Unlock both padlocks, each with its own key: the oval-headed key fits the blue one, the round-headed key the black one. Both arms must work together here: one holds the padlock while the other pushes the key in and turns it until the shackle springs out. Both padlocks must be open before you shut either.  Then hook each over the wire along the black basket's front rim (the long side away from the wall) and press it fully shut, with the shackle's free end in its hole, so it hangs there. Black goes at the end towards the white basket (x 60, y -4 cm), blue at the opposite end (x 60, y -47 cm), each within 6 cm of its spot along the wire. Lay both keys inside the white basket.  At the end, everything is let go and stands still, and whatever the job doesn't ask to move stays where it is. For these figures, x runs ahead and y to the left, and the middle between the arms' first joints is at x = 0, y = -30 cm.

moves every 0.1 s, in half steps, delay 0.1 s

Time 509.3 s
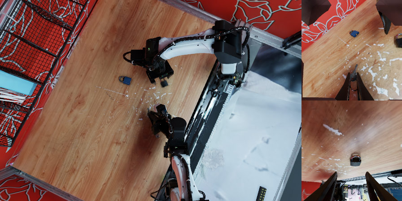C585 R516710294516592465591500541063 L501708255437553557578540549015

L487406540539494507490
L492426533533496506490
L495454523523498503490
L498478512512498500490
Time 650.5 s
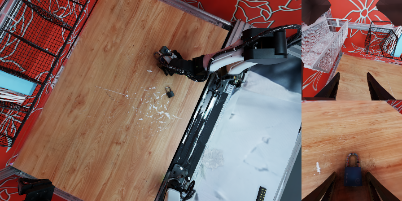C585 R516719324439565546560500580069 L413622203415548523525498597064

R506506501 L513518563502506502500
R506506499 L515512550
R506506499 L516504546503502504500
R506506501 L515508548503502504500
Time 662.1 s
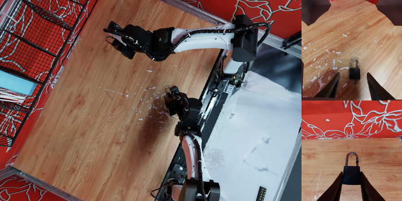C585 R465679329427562529541505591037 L528710277468566568591501542064

R437364515499498536490
R447368513501498538490
R455380512501500538490
R457386510501500538490
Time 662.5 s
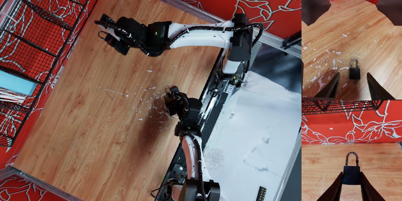C585 R461671330426560528540506591037 L528710277468566568591501542064

R457388512501500538490
R455386510501500540490
R457386512501500540490
R457386512501500540490
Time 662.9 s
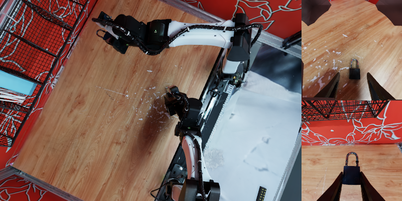C585 R460668330425560529540506591037 L528710277468566568591501542064

R459386512501500540490
R459386512501500540490
R461390511501500540490
R461396511501500540490
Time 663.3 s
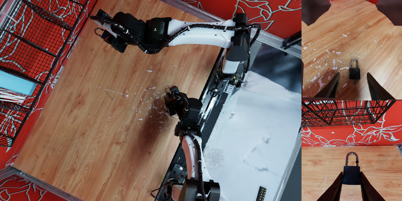C585 R459666330425560529540506591037 L528710277468566568591501542064

R463402511501500540490
R463404511501500538490
R463402509501500538490
R463402509501500540490
R467408509501500538490
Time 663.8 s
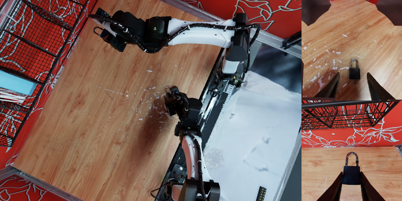C585 R458663331424558529540507591037 L528710277468566568591501542064

R471422506501500534490
R476434503502500530490
R480440501502500526490
R484452500501500520490
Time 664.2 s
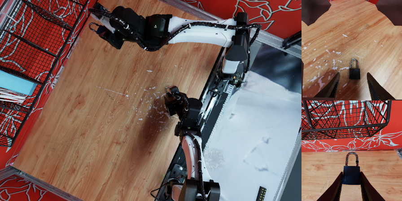C585 R455659332420553529539510592037 L528710277468566568591501542064

R490460501500500516490
R494470501502500512490
R498480500501500508490
R502488500
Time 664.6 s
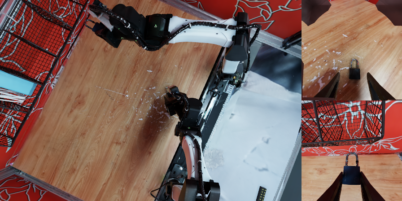C585 R453655332416547529538512592037 L528710277468566568591501542064

R504494499
R506496499
R506498499
R504502499
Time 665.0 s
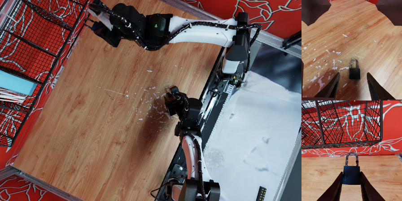C585 R453653332416545529538513592037 L528710277468566568591501542064

R502506500
R502510500
R502512500
R502512500
R500510500
R500510500
R502510500 L503504504502500500500
R502510500499500494490 L505510509506502499500
R500506500 L507524507
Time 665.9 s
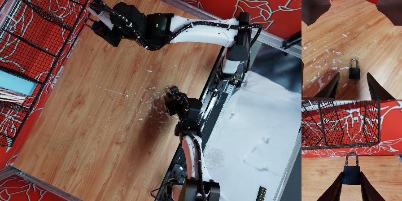C585 R453652332415545529538513592037 L528711277468566568591501542064

R500502500 L509528507504504499500
L507518509
R494486501 L506510513508502499500
R490478503502498500490 L506506513508502501500
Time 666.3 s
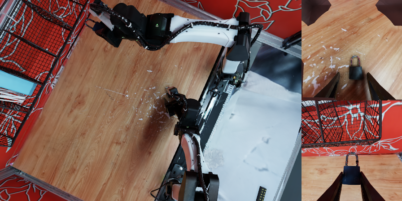C585 R454654332417547529538512592037 L528717277468568567591502542064

R488476504 L506504511508502501500
R486482504 L503506508
R486492504 L503504508504502501500
R484494504500498498490 L503506506
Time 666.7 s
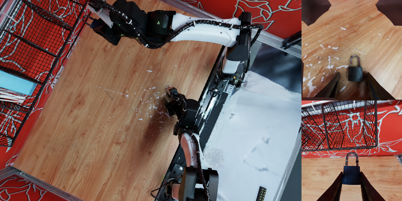C585 R454648332415545529538513592037 L528719277469566568591501541064

R482498504 L503512504
R482510504 L502512502
R484518504501498494490 L502512498
R484516504 L501512496
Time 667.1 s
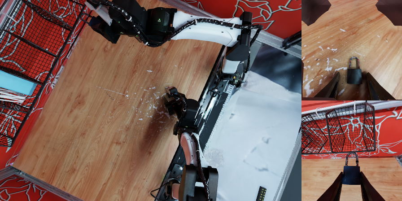C585 R453645332415544528537513592037 L528719278468565569591500541064

R486516504 L501512494
R486516502 L503512495
R486516504 L503512495
R488514502 L501512494
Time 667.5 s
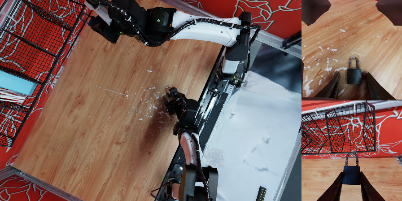C585 R453646332415544528537513592037 L528719278468564570591500541064

R492512501 L501512494
R496504501 L503510494
R496504501 L501512494
R496504501 L501510492494500499500
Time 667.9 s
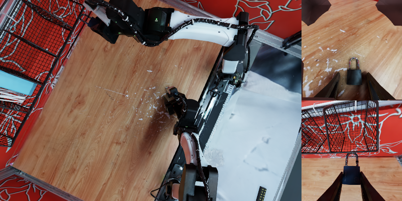C585 R452647332416546528537512592037 L528719279468564570591500541064

R496504503 L501510492494500499500
R496504503 L501510492494500501500
R496504501 L501510492494500501500
R496502503 L501510492494500501500
L501510492
L501510492
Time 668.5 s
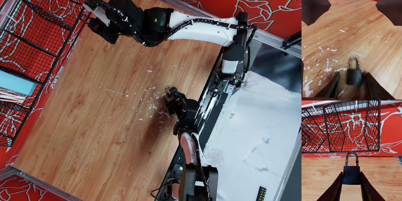C585 R452648332416547527537512592037 L528719279468564570591500541064

R502490502 L501510492
R506478497 L501510492
R506476497 L501510492
R506478497 L501510492
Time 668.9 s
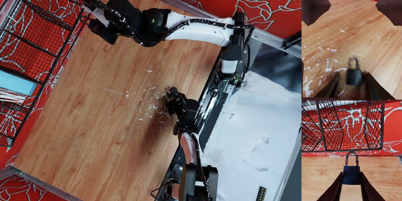C585 R451650333417548528537512592037 L528719279468564570591500541064

R505480495 L501510492
R505480495 L501510492
R506482497 L501510492
R505482495 L501510492
R506484497 L501510492
R508486497 L501510492494500501460
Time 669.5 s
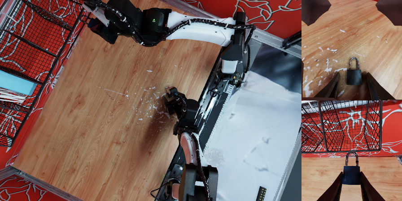C585 R451649333416547528537512592037 L528719279468564570591500541064

R508490497500500498490 L501510492494500501460
R510482497 L499510492494500499460
R510474497 L499510492494500499470
R510466497 L499510492494500499470
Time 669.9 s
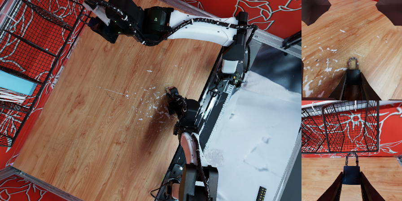C585 R452647333416547528537512592037 L528719279468564570591501541032

R508458497 L499510492494500499470
R506466497500500502490 L499510494
R500470500 L499510494
R494474501501502508490 L499510494
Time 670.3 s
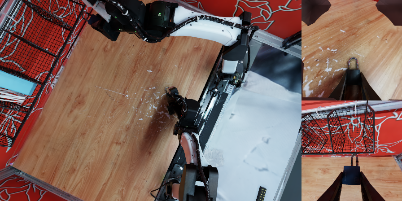C585 R454643332417548527537512592037 L528719279468564570591501541032

R492472501501502508490 L499510494
R502478498501502508490 L499508494
R509484495501502508490 L499508494
R529496488501502504490 L499510494
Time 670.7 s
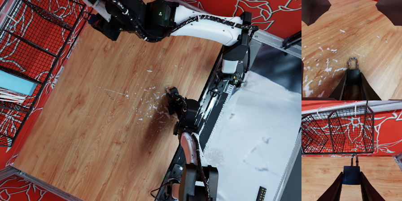C585 R455642332417549527537512592037 L528719279468564570591501541032

R544508480500502498490 L499508494
R528488482500500498490 L499510494
R504468487500500500490 L499510494
R492482497 L499510494
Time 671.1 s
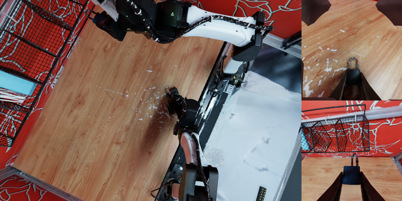C585 R460633330414543527536513593037 L528719279468564570591501541032

R467500509501500496490 L499508494
R444536520501500490490 L499510492
R427558526500502486490 L499510492
R429566524500500486490 L499510494
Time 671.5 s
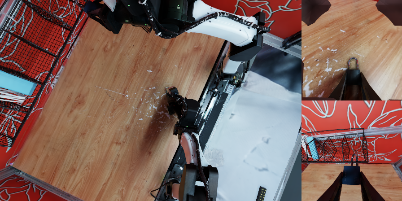C585 R457622330410534528534515593037 L528719279468564570591501541032

R441562526500502488490 L499510494
R455550524501502490490 L499510494
R462542519501500490490 L499510492
R470554514500500488490 L499510492
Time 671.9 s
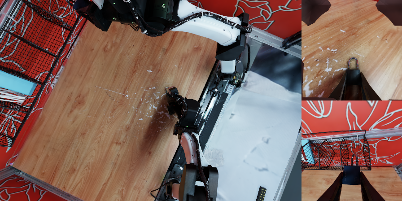C585 R450623333410533529535515593037 L528719279468564570591501541032

R473570512500500484490 L499508494
R475584511499500480490 L499510492
R473590512499500480490 L499510492
R471596512497500480490 L499510494
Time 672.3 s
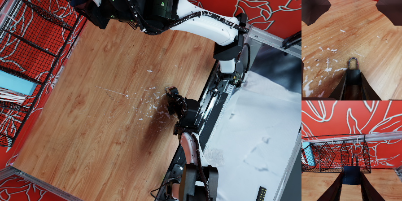C585 R449621334410531529535514593037 L528719279468564570591501541032

R469598512497500478490 L499510494
R471588512498500482490 L499510494
R473580512498500484490 L499510492
R475576509498500484490 L499510492
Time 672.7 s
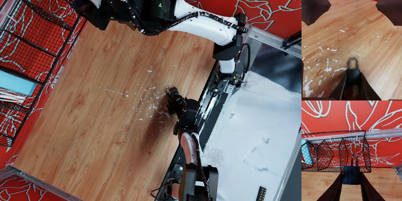C585 R448624334410533529535514593037 L528719279468564570591501541032

R475574509498500484490 L499510494
R477572509498500484490 L499510494
R477572509498500484490 L499510492
R479566507498500486490 L499510494
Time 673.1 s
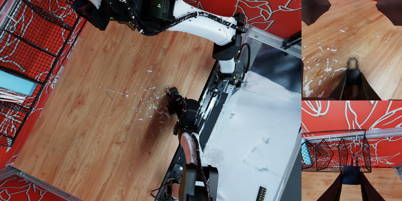C585 R448626335411534530536513592037 L528719279468564570591501541032

R486550504498500488490 L499510494
R494524501 L499510492
L499510494
R506490499 L499510494
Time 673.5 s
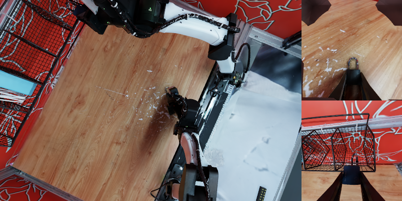C585 R445635335413540529537512592037 L528719279468564570591501541032

R506490499 L499510492
R506490499 L499510494
R506490499 L499510494
R506490499 L499510494
R504490499 L499510492
R504490499 L499510492
R504490499 L499510492
R504488499 L499510492
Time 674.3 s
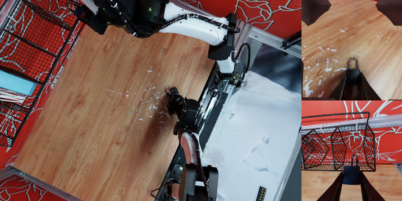C585 R445635335414541529537512592037 L528719279468564570591501541032

R502486500 L499510492
R502486500 L499510494
R502488500 L499510492
R502494500 L499510492
L499508494
